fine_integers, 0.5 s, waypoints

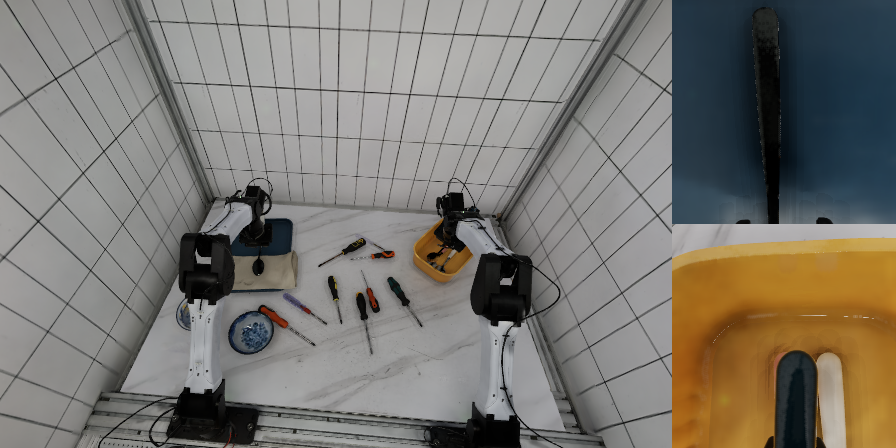R 574 -338 53, 44 -30 -85, -66 -74 -8, 12. L 517 315 32, 23 3 -97, 15 -99 0, 29. Camera -107 21 857, 67 4 -74, 8 -100 2
57412,-33760,5295,27032,-10667,8151,1169,51691,31488,3197,-30953,-2262,-3610,2923

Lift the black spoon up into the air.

57364,-33862,2928,27130,-10502,7782,0,51558,31897,1601,-30996,-2394,-3457,2998
